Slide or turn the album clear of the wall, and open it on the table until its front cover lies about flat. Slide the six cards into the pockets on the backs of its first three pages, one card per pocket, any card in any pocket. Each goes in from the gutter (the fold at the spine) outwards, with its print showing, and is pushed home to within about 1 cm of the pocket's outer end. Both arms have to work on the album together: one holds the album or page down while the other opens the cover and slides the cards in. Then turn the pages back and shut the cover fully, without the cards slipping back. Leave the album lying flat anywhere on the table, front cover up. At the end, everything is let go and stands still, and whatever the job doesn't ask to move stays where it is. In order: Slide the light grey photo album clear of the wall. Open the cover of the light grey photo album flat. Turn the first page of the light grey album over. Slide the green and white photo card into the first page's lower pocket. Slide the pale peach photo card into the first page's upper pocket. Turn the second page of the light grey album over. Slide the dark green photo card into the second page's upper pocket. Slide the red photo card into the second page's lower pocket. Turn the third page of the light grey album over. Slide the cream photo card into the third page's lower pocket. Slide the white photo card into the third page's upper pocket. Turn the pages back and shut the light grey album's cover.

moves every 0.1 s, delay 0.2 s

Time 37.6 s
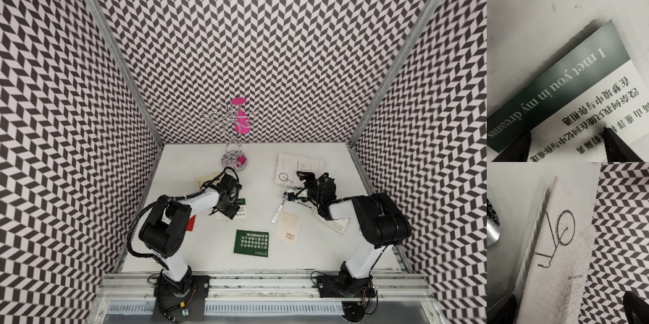C551 R565705385463544582482410539092 L481720352514597521583500445067

R500485511504501501500 L495516499
R500480514506501501500 L493516496496501502500
R502481512507501504477 L487516491495499503500
R504484508507501507477 L481517486495496503500
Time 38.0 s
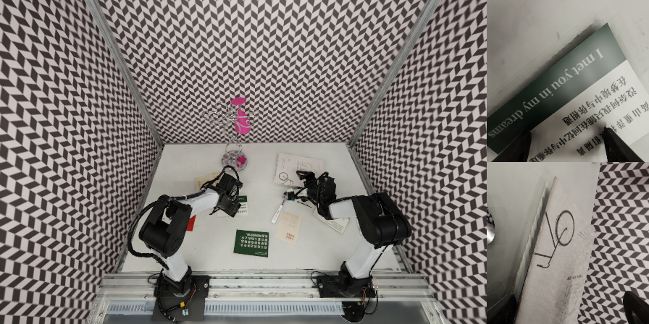C551 R565704386463543582482410539093 L483720356518595527583500445067

R507487504507501509464 L472517480494492504500
R508490502507501510476 L463517473493488504500
R508495500506501511464 L457516468491484505500
R508499499505501511476 L454517462490482506500
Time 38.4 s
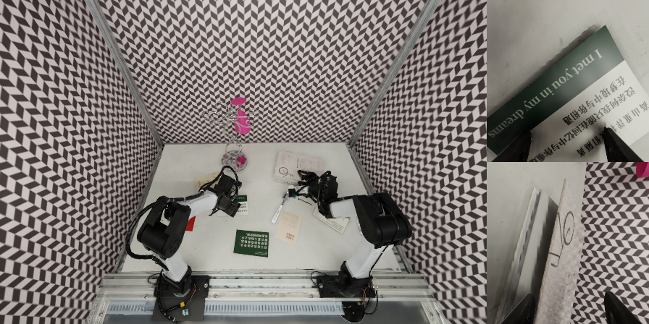C551 R565700388461537585488407535053 L483720356520593531584500446067

R508500499505501511465 L457517459489481506500
R508499499505502511476 L458517457488481505500
R506499500504502508492 L461517454487480505500
R505500499503501504500 L462517452487479505500
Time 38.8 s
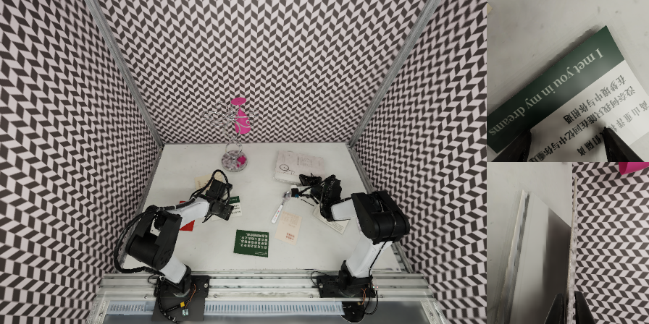C551 R567699387458529586499405531006 L474719352517592535591499458067

R504501499 L465517448487479505500
R504502499 L467517446486478504500
R500503501 L468517444486478504500
R496503502501502499499 L470517443486478504500
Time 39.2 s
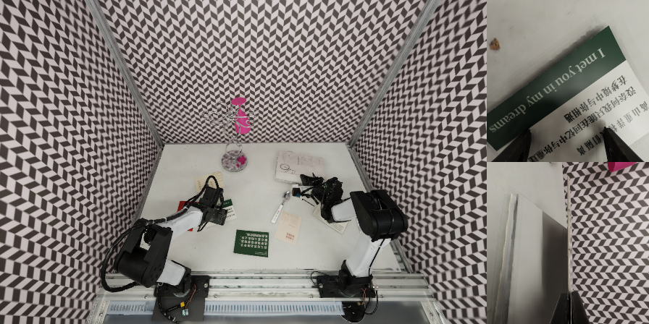C551 R568698387457524587505404529002 L467719345511592538597499475067

R489503505501504499499 L474517446485481504500
R484503508500506499499 L476518450485483504500
R477503511500507499499 L481517458485488504500
R476503514500507499499 L483517462485492505500
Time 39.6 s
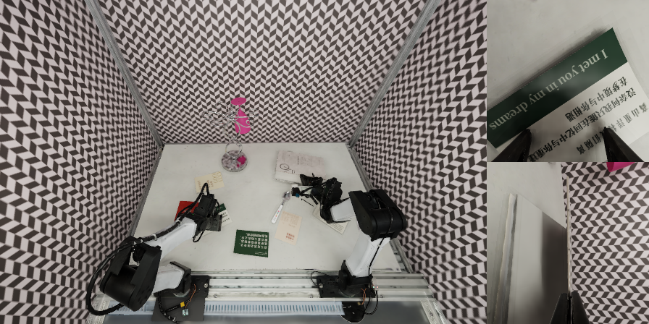C551 R566698388458524588505404528002 L462719338506591540600497493067

R477503516500508499499 L485513465485495505500
R478503517500509499499 L486509467485497505500
R479503518499510499499 L487501468486498505500
R480503519499511499499 L488494471487498504500
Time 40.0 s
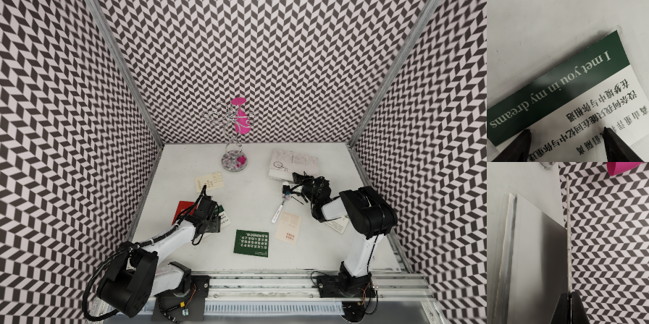C551 R558698391462523590507404527002 L461719336504592540600496499067

R480503519499512499499 L490482476489499503500
R480504520499512498499 L494470484492499502500
R483504517499512498499 L497461496500506500500
R486504515499511498499 L498460502505512497500
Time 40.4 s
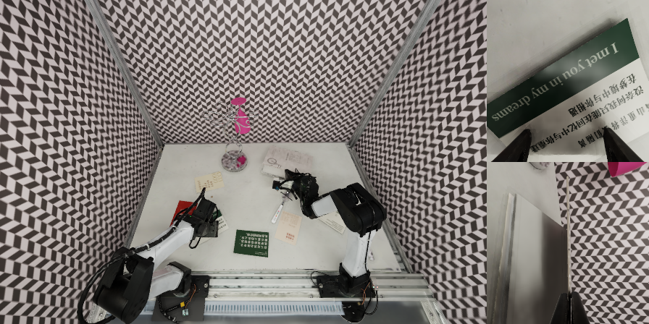C551 R549698396469523592508404526002 L458718328501596529600499501067

R494505509499509498499 L497466507507518496500
R500505506499507498499 L496469513508522496500
R504505504499505498499 L499471524509525496500
R504505504499505498499 L502471531511527496500
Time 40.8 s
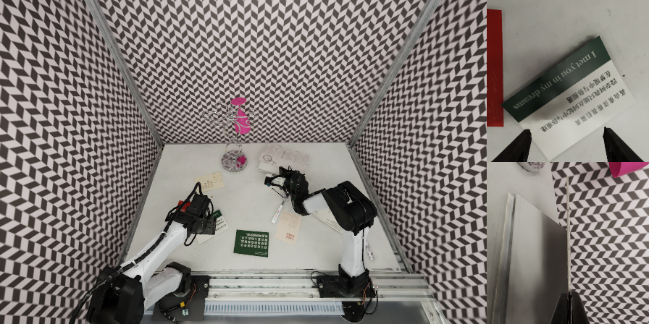C551 R544698399475523594510404526002 L458708330507594533600495492067

R504505504499505498499 L504472538512529495500
R504505504499505498499 L505474544514529494500
R504505503499504498499 L505475549516529494500
R505505502499503498499 L506475552517529493500
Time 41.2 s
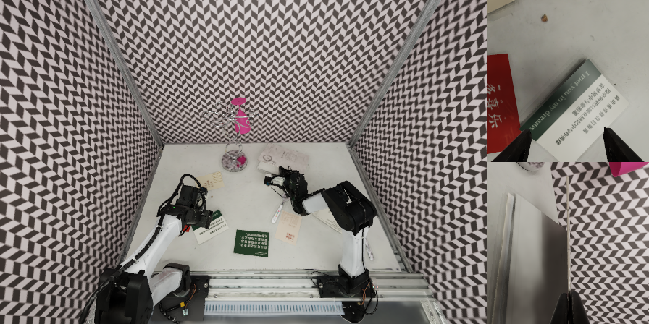C551 R543698399476523594510404526002 L456703337518592536596492473067

R505505501498502498499 L506477540515523495500
R503505500 L505478542515522495500
R502504499 L505479543516523494500
R502505499 L503481538514519495500
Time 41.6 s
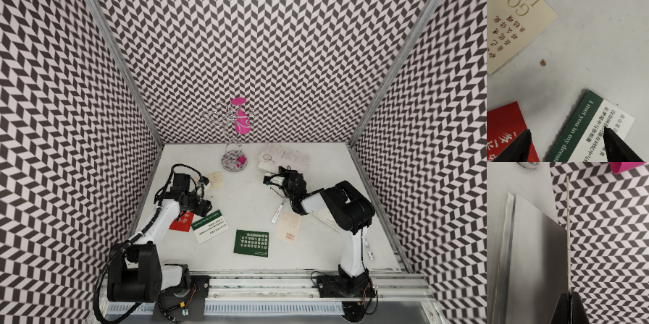C551 R543698400478522595511404525002 L456700350531587538587489453067

R502505499 L502483540515520495500
R502505499 L503482542515522494500
R502504499 L502483537514518495500
R502505499 L501486537514519494500
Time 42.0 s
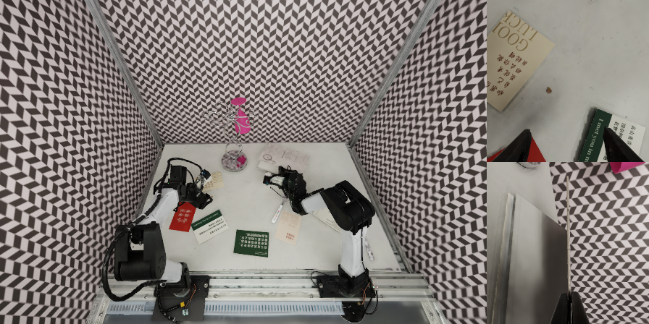C551 R543698400478522595511404525002 L457699360542583538578489438067

R502504499 L502486534514520494500
R502504499 L501486530513517494500
R502504499 L502489527512518494500
R502504499 L503490522511518494500
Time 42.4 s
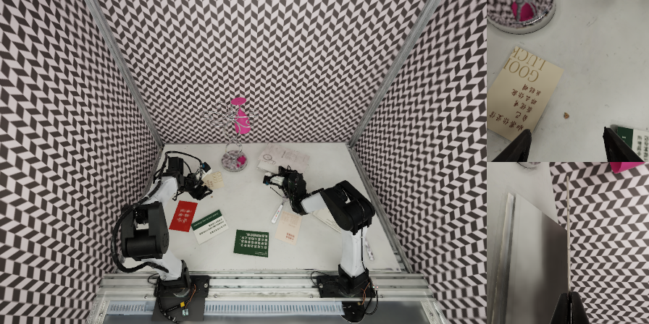C551 R543698400478522595511404525002 L456698371551577538567492426067

R502504499 L502490523511517494500
R502504499 L501492518510517494500
R502504499 L501493512509516494500
R502503499 L501493511509515494500
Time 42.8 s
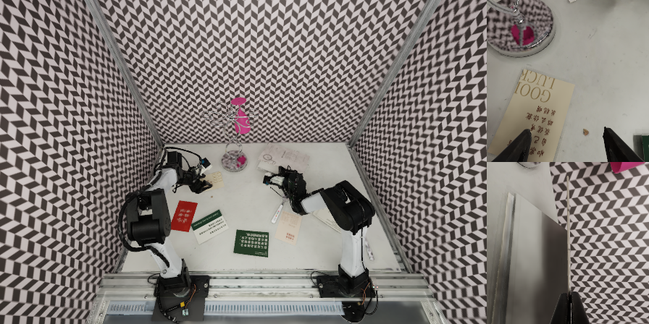C551 R543698400478523595511404525002 L457699379560572536555496417067

R502502499 L501493508508513494500
R501502499 L501492505506510495500
R501502499 L501493504507511495500
R501502499 L501495504507513494500
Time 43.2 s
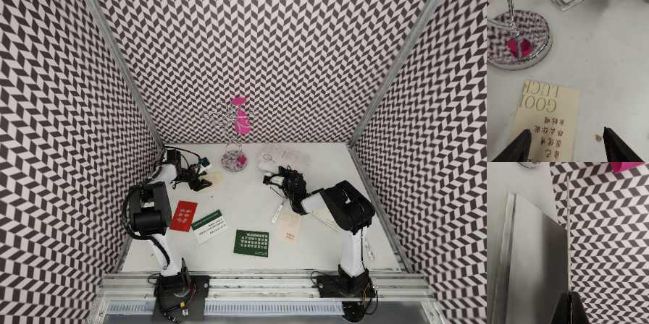C551 R543698400478523595510404525002 L457700383566568532544499410067

R501502499 L500497505508515493500
R501502499 L500497502506512494500
R501502499 L501494499505509495500
R501502499 L501490497503505496500
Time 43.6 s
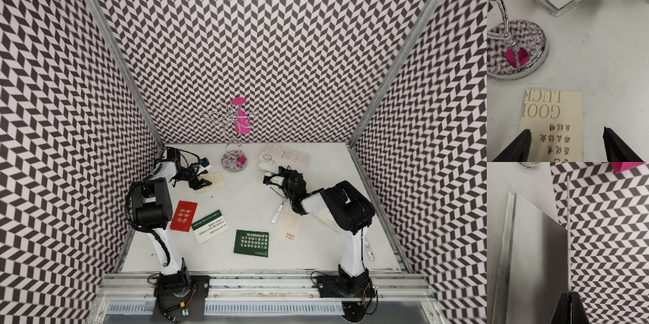C551 R543698400478523595510404526002 L457701385571565528535503406067

R501502500 L501489499503503496500
R501502500 L500489500502502496500
R501502500 L500490500502502496500
R501502499 L499491501502501497500
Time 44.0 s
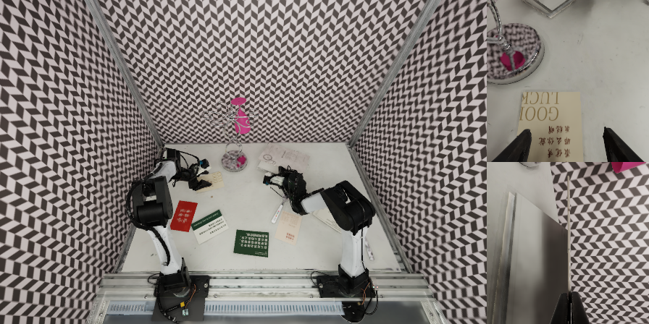C551 R543698400478523595510404526002 L457702384573563526530505405067

L499495500
L500498499
hold
hold
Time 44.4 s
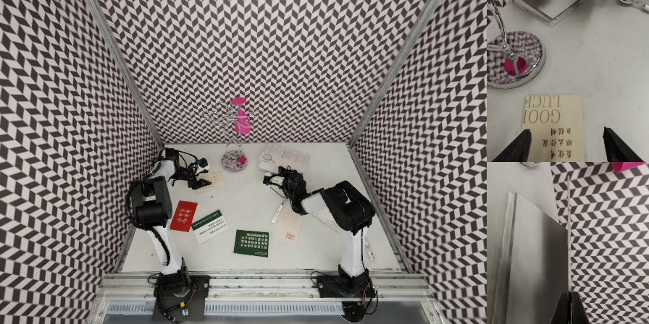C551 R544698400478523595510404526002 L457699385575561527529505405067

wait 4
R495501500500501500499
R491501500500503501499
R483501501500506501499
R476500501500508501499
R473500502501510501499
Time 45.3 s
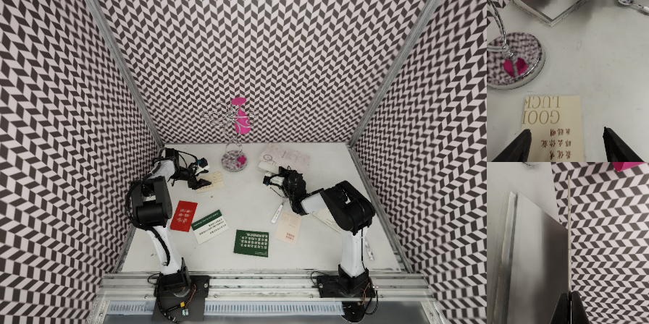C551 R543698399480523595510404526002 L457699384575560526529505405067

R470502501501510501499
R470502500501509501499
R470502498500509502499
R471502495500507502499
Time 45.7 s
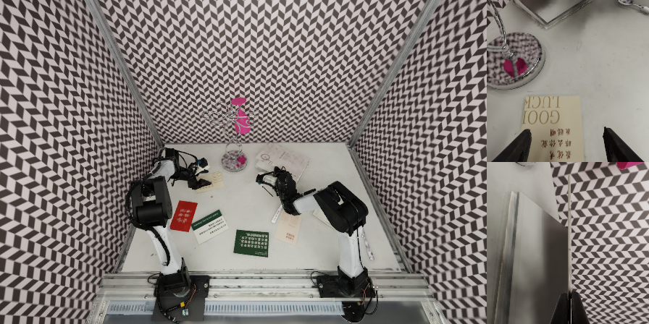C551 R538698399491524597511404525002 L457699384575560526529505405067

R472502493501505502499
R476502494501503502499
R477501494
R477501494501499503499
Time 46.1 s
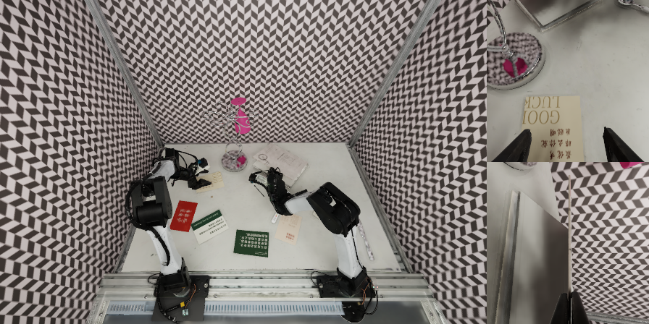C551 R533698398501524597512404524002 L457699384575560526529505405067

R476501493501498503499
R475500493501497503499
R476500495501496503499
R475500495501495503499
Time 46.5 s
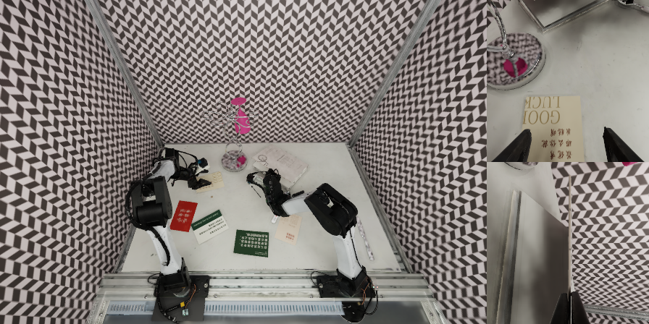C551 R531699396505524597513404524002 L457699384575560527529506405067

R474500494502494503499
R474499494502494504499
R475499496502494504499
R476500497502493504499
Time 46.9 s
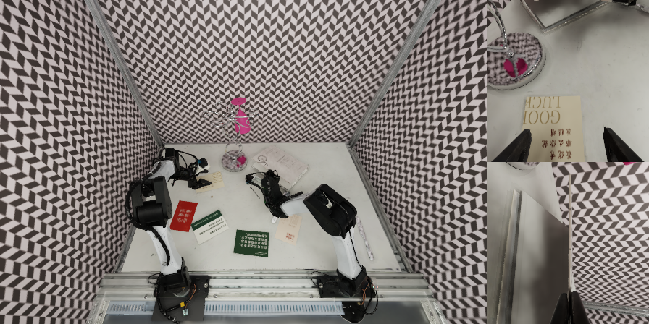C551 R531699395507524597513404523002 L457699385575560527529506405067

R476500498502493503499
R476499498502493503499
R476499498502493503499
R478499498501493503499
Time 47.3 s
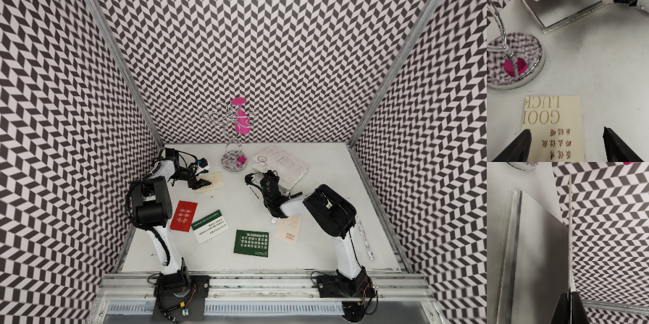C551 R530699394508524597513404523002 L457699384575560526529505405067

R481498499501493504499
R483497500501493504499
R485496500501493503499
R488496501501494503499
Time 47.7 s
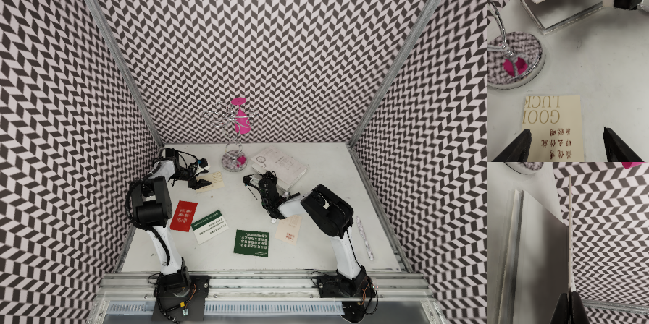C551 R528699394508524597513403522002 L457699384575561526529505405067

R492496501501496502499
R496496501
R500496501
R502496501
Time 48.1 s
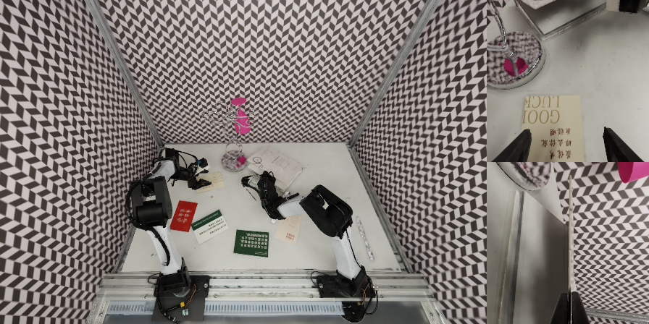C551 R525700394502524597514404524002 L457699384575561526529505405067

R503496501
R503497501
R503496501
R503497501
R503497501
R503497501
R502497501
R502497501
R500497499
R498497496
R494497491
R490497486
R488497483
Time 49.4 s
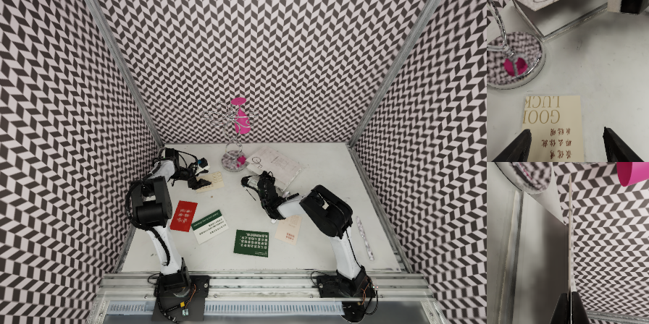C551 R524700393501524597514404524002 L457699384575561527529505405067

R488498483
R490498483
R492498484500503501499
R493498483500503501499
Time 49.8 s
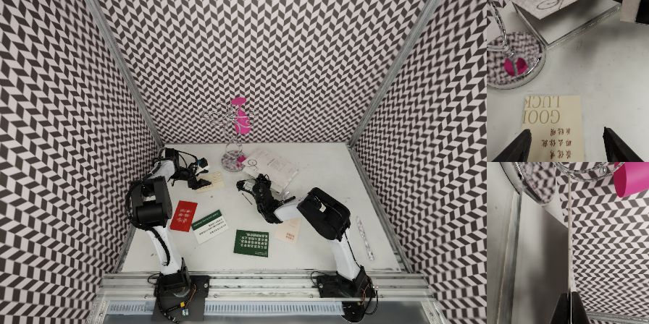C551 R519699389499523597513404523002 L457699384575561527529505405067

R492498483500503500499
R492498483
R492498483
R492498483
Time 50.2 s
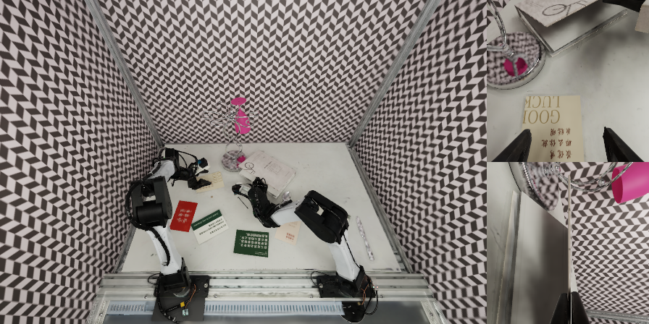C551 R514699384499523597514404523002 L457699384575561527529505405067

R493498484499503500499
R496497488499503500499
R497498490
R498497492
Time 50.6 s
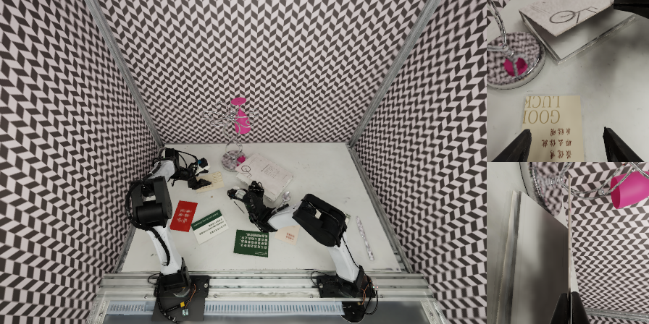C551 R510699379499523597514404523002 L457699384575561527529505405067

R498498491
R497498491
R499498493
R499498493
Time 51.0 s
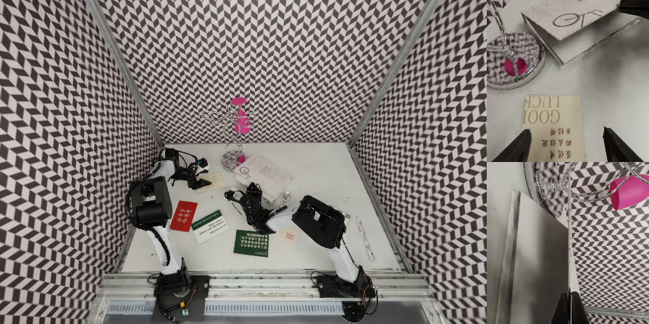C551 R508699376500523597514404523002 L457699384575561527529505405067

R499498493
R499498493
R500499495
R502499497
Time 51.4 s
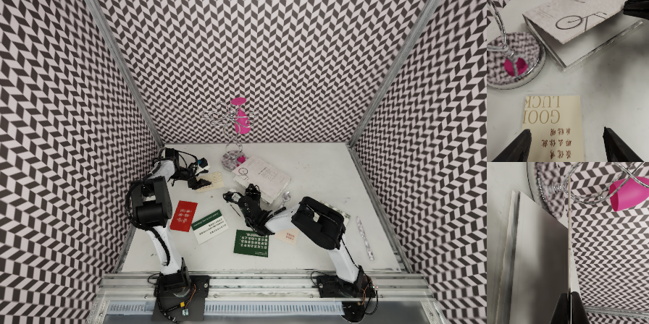C551 R507699375500523597514404523002 L457699384575561527529505405067

R503499498
R503499498
R503499498
R502499498
R503499498
R503499499
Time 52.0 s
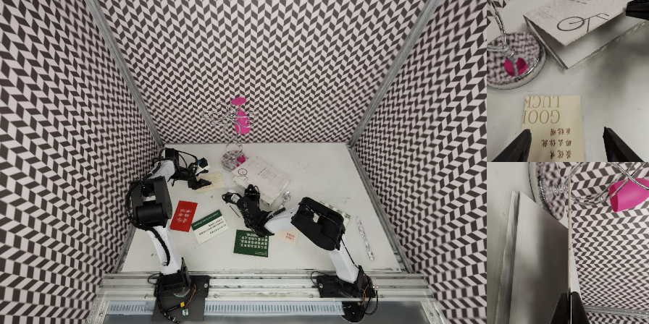C551 R506699374500523597514404523002 L457699384575561527529505405067

R503499499
R503499500
R503499500
R503499500
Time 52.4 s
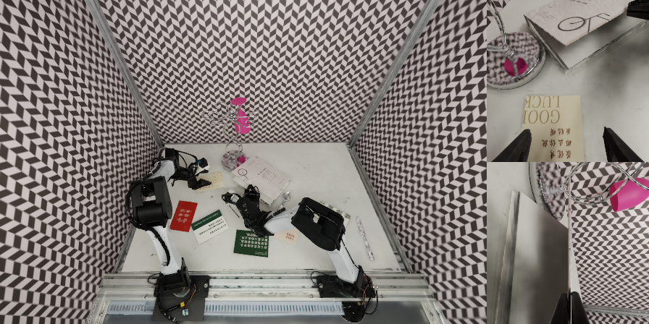C551 R506699374500523597515404523002 L457699384575561527529505405067

R503500500
R503500501
R502500500
R500500497
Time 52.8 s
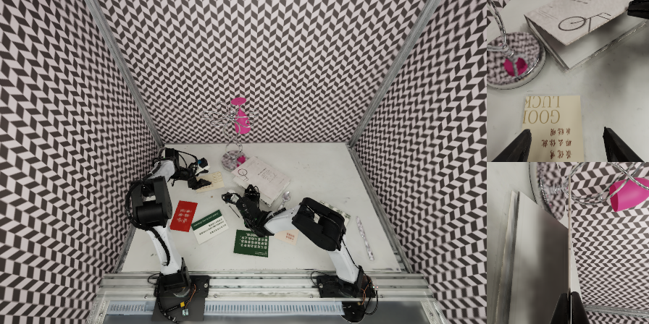C551 R506699373500524597515404523002 L457699384575561527529505405067

R497500494
R492500488
R487500483
R483499481
R480499480
R479498481
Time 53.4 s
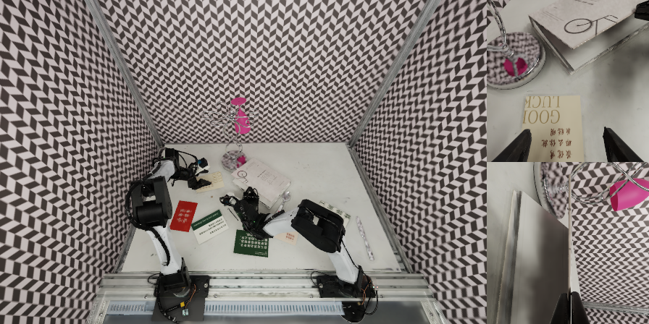C551 R505699370502524597513404523002 L457699384575561527529505405067

R478499481501499503499
R478499481501499504499
R478500481501499504499
R478501481501499504499
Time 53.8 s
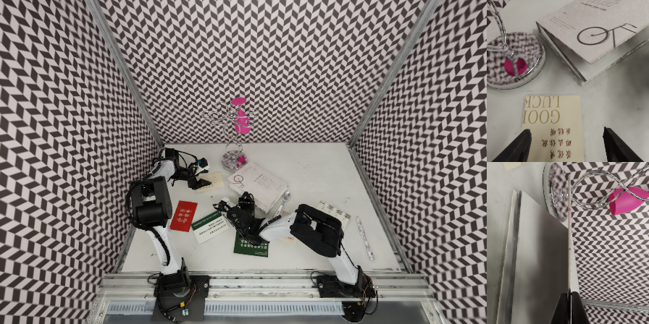C551 R500699363502524597511403523002 L457699384575561527529505405067

R479502482501499504499
R480503482501498504499
R480504481501498504499
R480504481501498503499
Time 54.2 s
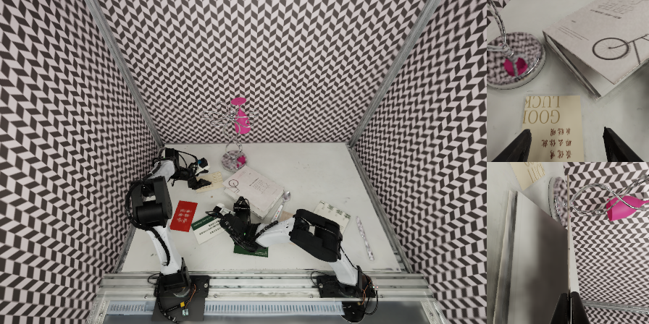C551 R495698356500524597511403523002 L457699384575561527529505405067

R479504480501498503499
R480504480500498503499
R481505480500498503499
R483505483500498503499
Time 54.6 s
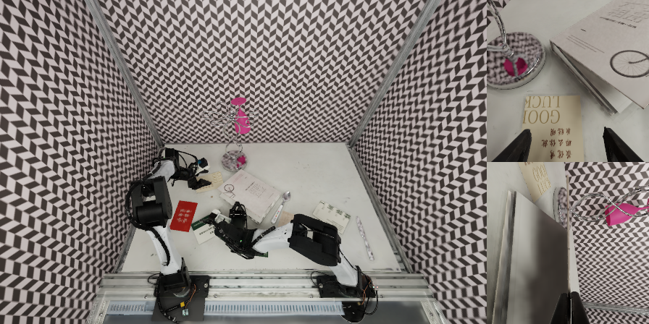C551 R491697350497523597510403523002 L457699384575561527529505405067

R485506486501498503499
R489506492501499503499
R491506497501500503499
R492504500500500502514
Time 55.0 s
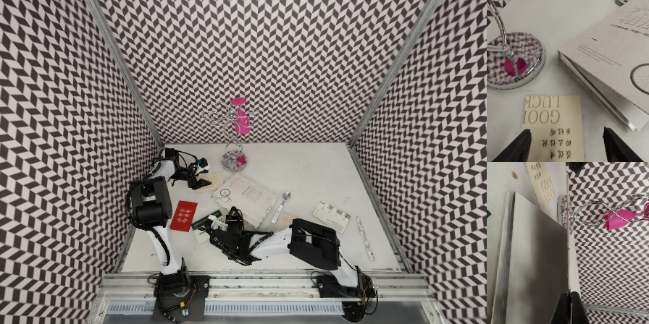C551 R488697344495523597510403524002 L457699384575561527529505405067

R493503501499500502510
R493502502498500501525
R492499503496500502517
R491499504495500503531
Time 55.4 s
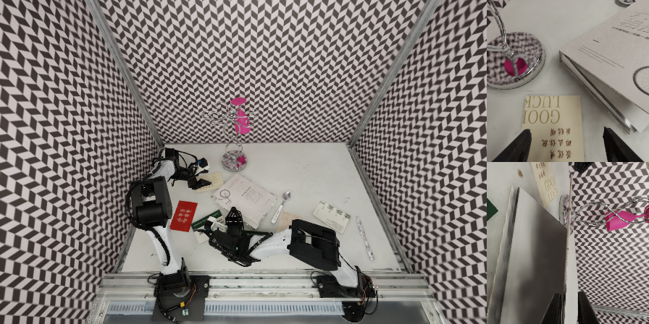C551 R488698344496524597506403525016 L457699384575561527529505405067

R491499506493500503521
R492499507493500503532
R492500508492499503522
R493500510492500503533
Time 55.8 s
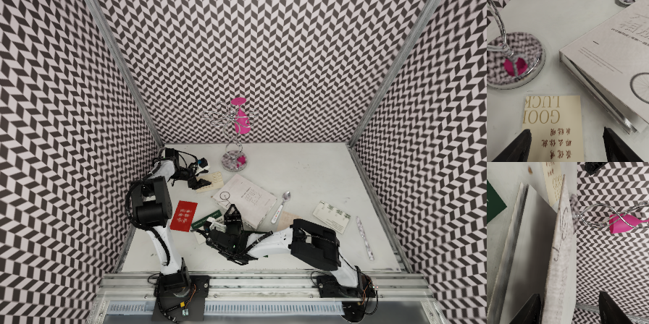C551 R487698343497529596499404529055 L457699384575561527529505405067

R493500513492500503522
R492503512492500503512
R491509509492500503500
R492511506494501504500
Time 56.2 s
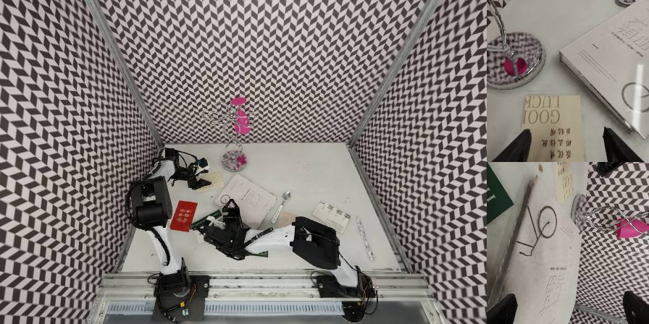C551 R487698345498537593493407536092 L457699384575561527529505405067

R492514505495501505500
R492517505497501506500
R492519506497501506500
R492518507498502507500
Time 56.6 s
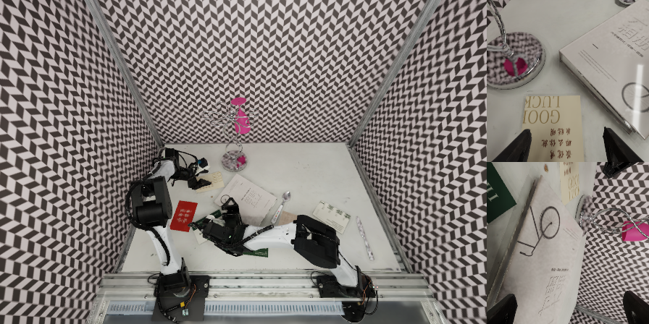C551 R486698345498542591490409541092 L457699384575561527529505405067

R493518507499502507500
R493515507500502507500
R493513507500502508500
R492512507500502508500
